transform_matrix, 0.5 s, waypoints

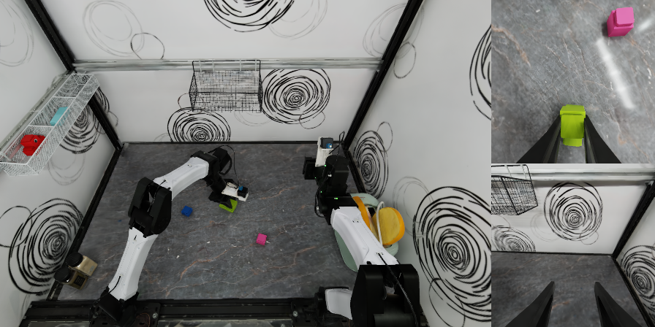R 429 -303 265, 97 0 -25, 0 -100 0, 56. L 379 -7 42, -19 -42 -88, -91 41 0, 31. Camera -119 -55 881, 64 -1 -77, -1 -100 1
right matrix: 0.245 0.004 0.969 0.429 0.000 -1.000 0.004 -0.303 0.969 -0.001 -0.245 0.265; gripper: 0.056
left matrix: -0.362 -0.912 -0.193 0.379 -0.807 0.410 -0.424 -0.007 0.466 0.002 -0.885 0.042; gripper: 0.031

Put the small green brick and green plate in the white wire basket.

left matrix: -0.398 -0.891 -0.218 0.385 -0.791 0.454 -0.410 0.010 0.464 0.009 -0.886 0.040; gripper: 0.000
